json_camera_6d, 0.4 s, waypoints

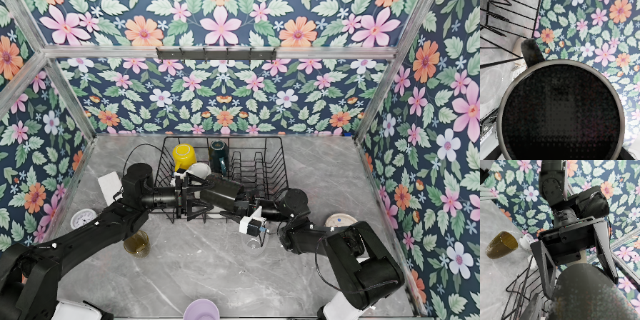R -41 127 763, -99 -9 -4, 10 -96 -28, 33. L -84 97 768, 98 -2 20, 9 -83 -55, 75. Camera 900, 1 -63 -78
{"right": {"position": [-0.041, 0.127, 0.763], "rotation": [0.016, 0.280, -0.960, 0.099, -0.956, -0.277], "gripper": 0.033}, "left": {"position": [-0.084, 0.097, 0.768], "rotation": [-0.176, -0.554, 0.814, 0.093, -0.832, -0.547], "gripper": 0.075}}

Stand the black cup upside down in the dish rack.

{"right": {"position": [-0.026, 0.133, 0.762], "rotation": [0.022, 0.259, -0.966, 0.088, -0.963, -0.256], "gripper": 0.034}, "left": {"position": [-0.093, 0.092, 0.764], "rotation": [-0.178, -0.572, 0.800, 0.105, -0.820, -0.563], "gripper": 0.034}}
